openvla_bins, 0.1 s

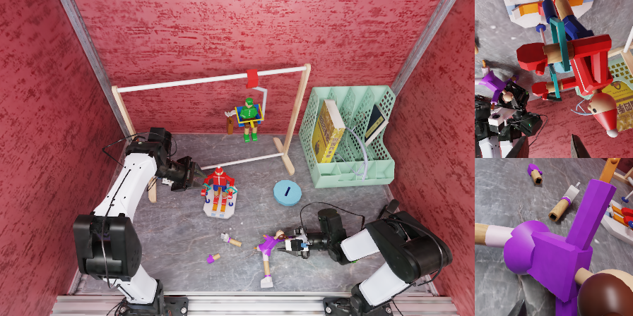R 150 291 863, -91 16 38, -7 -97 22, 41. L -112 76 802, 69 34 64, 9 -91 39, 34. Camera 890, 2 -63 -77

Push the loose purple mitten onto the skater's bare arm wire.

128 128 128 128 128 128 117 128 128 128 128 128 128 96
